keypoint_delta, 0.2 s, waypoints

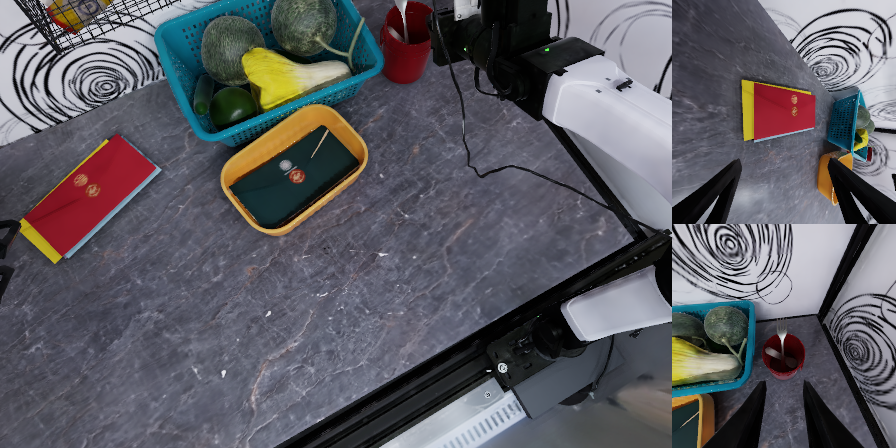R 164 529 489, -25 53 81, 95 0 30, 38. L -483 618 150, 7 68 73, 47 -67 58, 92. Camera 743, 0 96 30, 100 0 0

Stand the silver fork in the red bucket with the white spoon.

done
